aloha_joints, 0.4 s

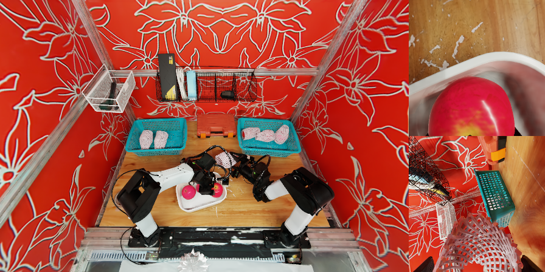R joints 29 100 23 73 -16 106, 343 -68 128, 72 69 -7, -25 17 -95, 77. L joints -43 96 59 -35 21 51, 212 20 50, -4 -46 -89, -99 11 -1, 57. Camera -126 57 875, 64 1 -77, 1 -100 -1
[-0.757, 1.684, 1.026, -0.614, 0.358, 0.883, 0.58, 0.508, 1.742, 0.404, 1.274, -0.271, 1.853, 0.79]

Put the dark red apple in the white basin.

[-0.757, 1.685, 1.027, -0.623, 0.390, 0.895, 0.53, 0.508, 1.742, 0.404, 1.274, -0.271, 1.853, 0.74]
